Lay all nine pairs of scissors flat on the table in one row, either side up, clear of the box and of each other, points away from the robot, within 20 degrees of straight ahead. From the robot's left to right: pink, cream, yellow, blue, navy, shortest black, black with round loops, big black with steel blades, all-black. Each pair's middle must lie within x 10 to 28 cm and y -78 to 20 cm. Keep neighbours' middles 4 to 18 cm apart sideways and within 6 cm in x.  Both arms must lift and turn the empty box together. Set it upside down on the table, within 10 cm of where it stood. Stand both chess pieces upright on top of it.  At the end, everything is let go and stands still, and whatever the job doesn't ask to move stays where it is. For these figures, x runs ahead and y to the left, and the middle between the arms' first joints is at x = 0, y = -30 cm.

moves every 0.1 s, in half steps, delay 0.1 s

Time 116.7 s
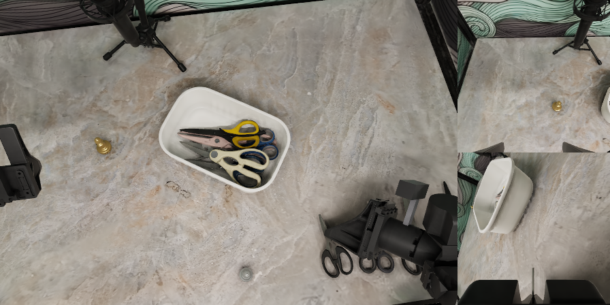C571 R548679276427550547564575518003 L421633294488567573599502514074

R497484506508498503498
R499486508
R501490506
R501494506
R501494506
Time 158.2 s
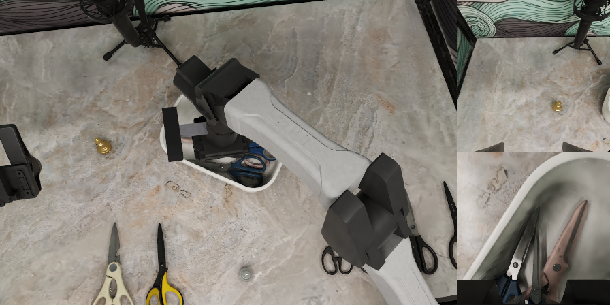C571 R505680317489599495484504599022 L421633294488567573599502514074

R501510492503498494500
R499506496504498497500
R496508499504498497500
R496508497503498496500
R499508496503498494500
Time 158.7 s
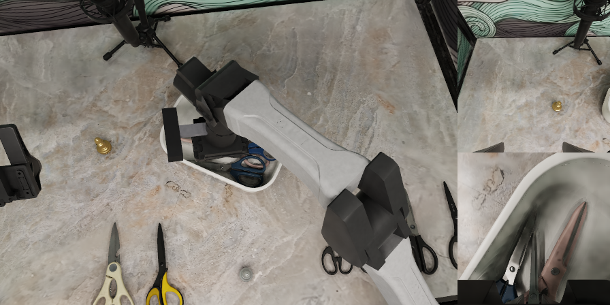C571 R505681317488599495484503599022 L421633294488567573599502514074

R499508496503498494500
R499506496503498496500
R498504498503498496500
R498504498503498496500
R498504498
R498504498
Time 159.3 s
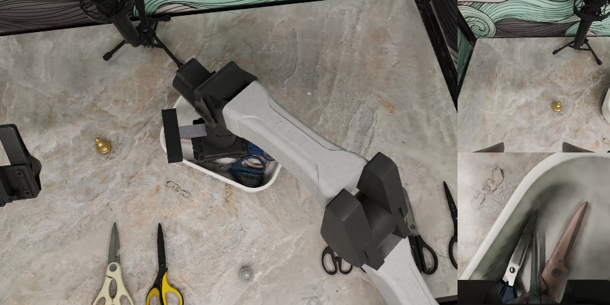C571 R505682317489599495483503599022 L421633294488567573599502514074

hold
R502504500
hold
hold
hold
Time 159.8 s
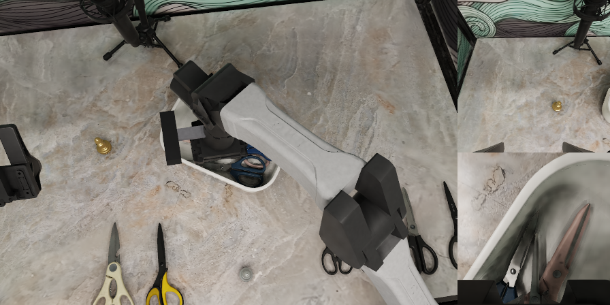C571 R505682317490599496483502598022 L421633294488567573599502514074

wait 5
R500500498500500500478
R500500498500500500478
R503502496500500500489
R502502498500500500489
R503502496498500500489
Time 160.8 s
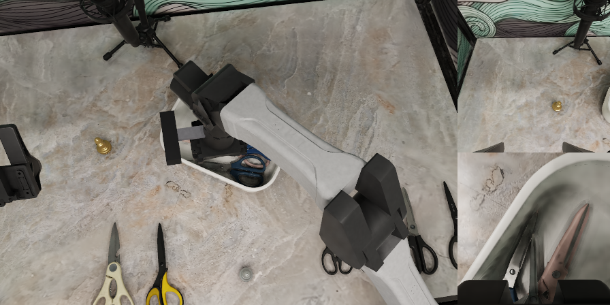C571 R505682317490599497483502598011 L421633294488567573599502514074

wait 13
R496486501502498500490
R489470505504498503490
R485440510509498507490
R478410515514498514490
R478376517523498521490
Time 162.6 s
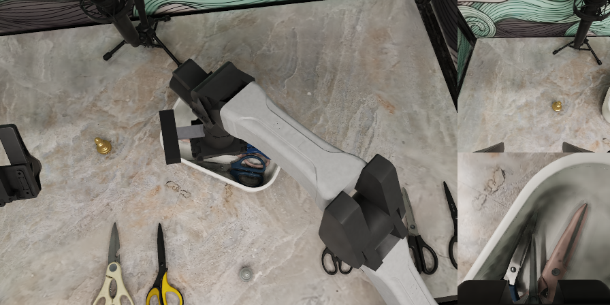C571 R504680317490599497483501598011 L421633294488567573599502514074

R480350513531496526490
R482334500533506529490
R487358494527506524490
R488372484523514523490
R491420464512530514490
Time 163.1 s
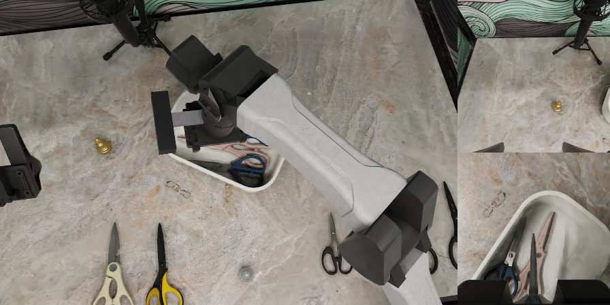C571 R501661318479597509484487598011 L421633294488567573599502514074

R493446449505544511490
R490458438501552508490
R490458436499556510490
R492454440500560512490
R492452442500562512490
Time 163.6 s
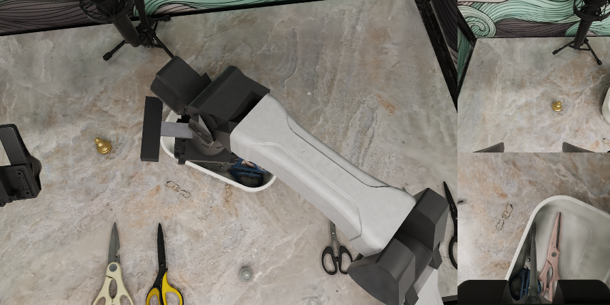C571 R499660308482598512508489599011 L421633294488567573599502514074

R492452440500562512490
R492454438500562512490
R492456436500562512490
R490458438500562512490
R490458440500562512490
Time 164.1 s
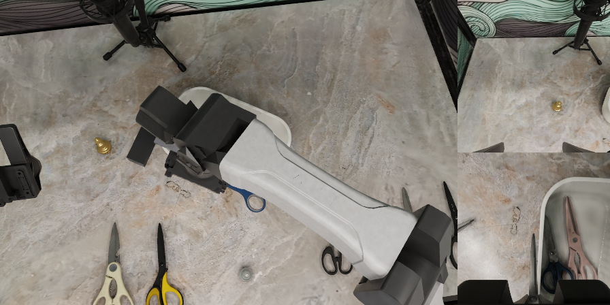C571 R498660296487598514542493591011 L421633294488567573599502514074

R490458440500562512490
R490460438498562512490
R490460436498562512490
R492460436496562512490
R492462436496562512490
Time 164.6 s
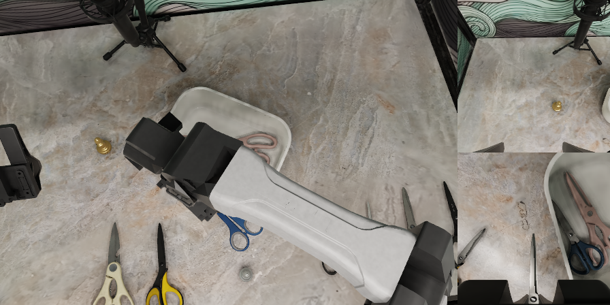C571 R495661284491599514570496571011 L421633294488567573599502514074

R490462436496562512490
R491462434496562512490
R489468434496562512490
R490474436496562512490
R490492440498560512490
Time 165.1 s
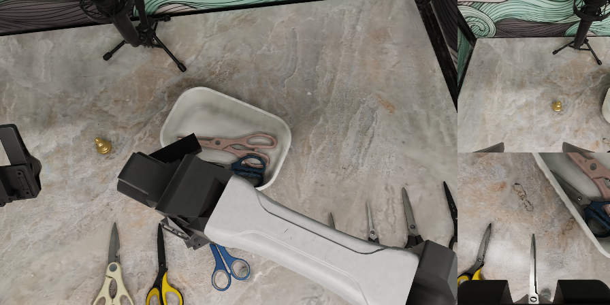C571 R494662271496599512591498542011 L421633294488567573599502514074

R489510446498556512490
R487526462500544512490
R491532477500532512490
R493512489503520510490
R495504493503514510490
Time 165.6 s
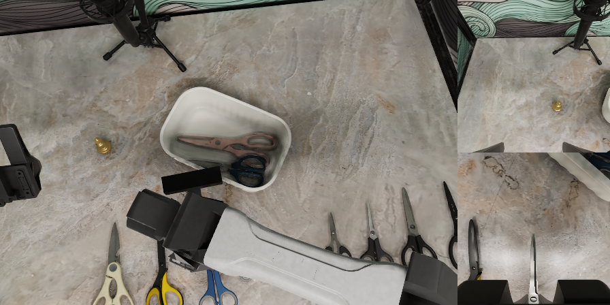C571 R494674262500599510599498517011 L421633294488567573599502514074

R489502494504510513490
R491504495503506510490
R493498493503504508490
R488494496503504510490
R490494497503504508490
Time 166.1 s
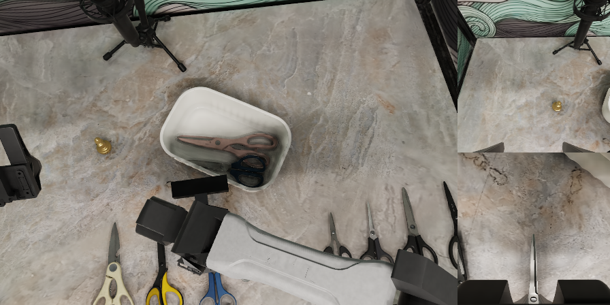C571 R494681262499599511599500512011 L421633294488567573599502514074

R492494497501502508490
R490492497501502508490
R490494497501502506490
R490496497501502506490
R490496497501502506490
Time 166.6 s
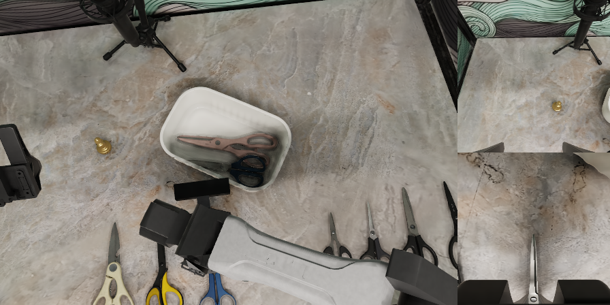C571 R494684262498599511599501512011 L421633294488567573599502514074

R492494497
R492488497
R492488497
R492488497
R490486497
R492486497
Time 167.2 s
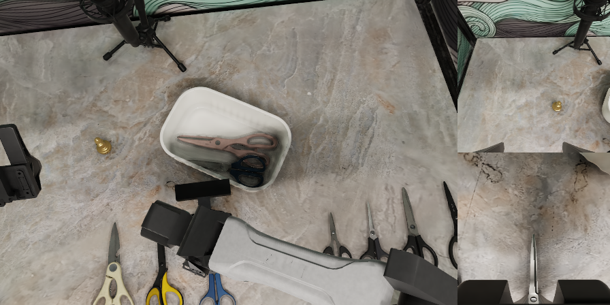C571 R494685261497599511599501511011 L421633294488567573599502514074

R492486499
R494488501
R494488501
R494488501
R494488501
R494488501
R496490501
R496492501
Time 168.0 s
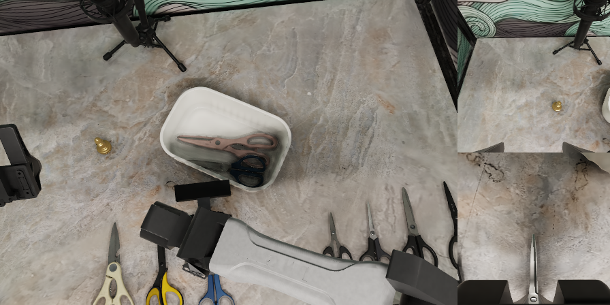C571 R494684261497599511599502511011 L421633294488567573599502514074

R496496501
hold
hold
hold
hold
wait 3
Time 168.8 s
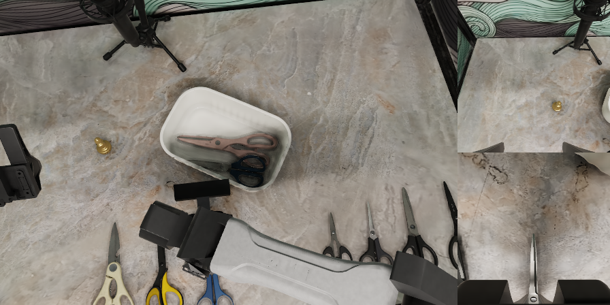C571 R493683261496599512599503511011 L421633294488567573599502514074

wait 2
R502506500
R502510498
R502512498500500500520
R504512499500500498520
R510512497499500496519
R511512495
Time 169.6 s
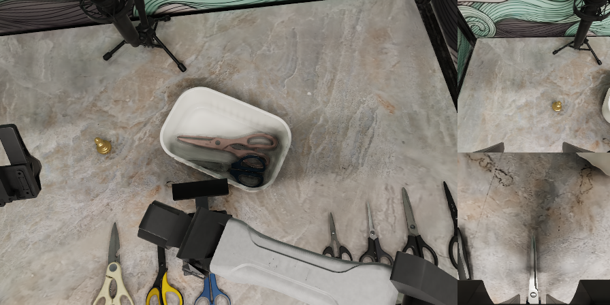C571 R492683262494599513599505511032 L421633294488567573599502514074

R508498497
R506486499
R500464500
R494444503
R491422505
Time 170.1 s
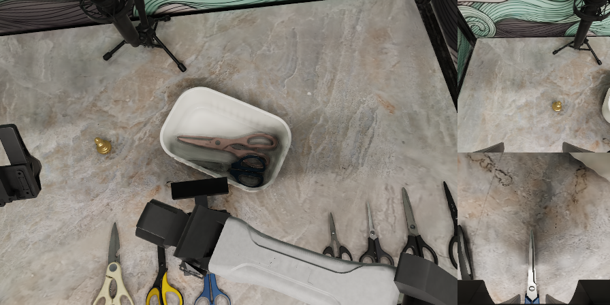C571 R493680261496599512599503511032 L421633294488567573599502514074

R493406505502498502500
R498402518501488506500
R504402531503480508500
R512430546503466510500
R520460563503456510500
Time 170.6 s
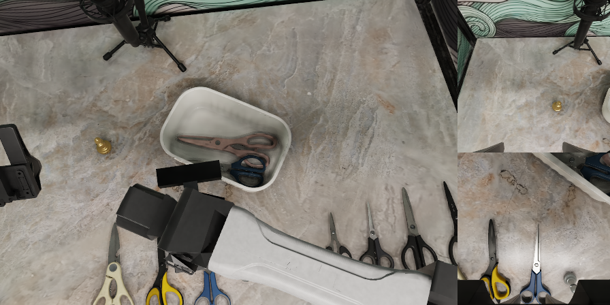C571 R491662264493599512599504516032 L421633294488567573599502514074

R527486568501450506494
R526498566499444506494
R520500565501442508500
R518506565501440508500
R520514565499440506500
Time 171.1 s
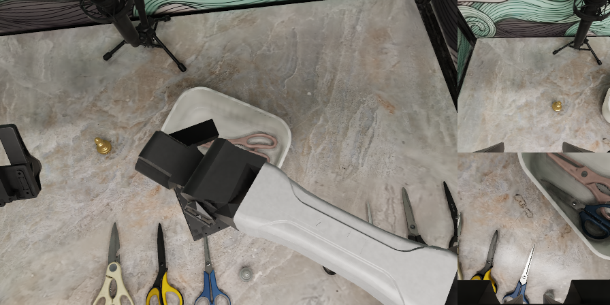C571 R495657277484598511590510542026 L421633294488567573599502514074

R517520567499438506500
R517528569499438504500
R517532567497438504500
R517530567497440504500
R519528567497440506500
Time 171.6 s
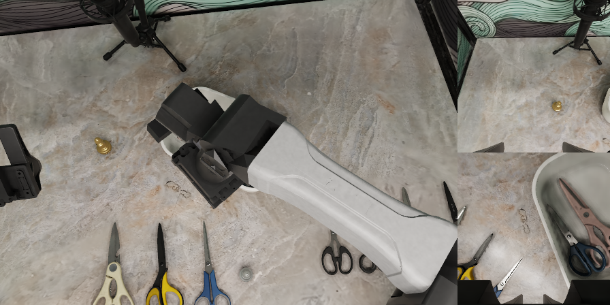C571 R497657290475597506570513570026 L421633294488567573599502514074

R516526545496456501500
R515528538496458501500
R513528536496460501500
R515528540496462501500
R514528530496472499500
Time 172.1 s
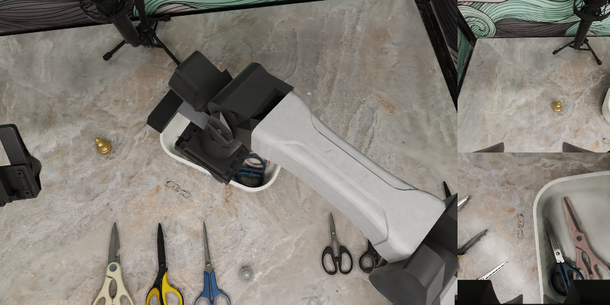C571 R499657299470595500549515586026 L421633294488567573599502514074

R513528526494476499500
R511528522494478499500
R511528524494480499500
R513530524494482499500
R513530524494482499500
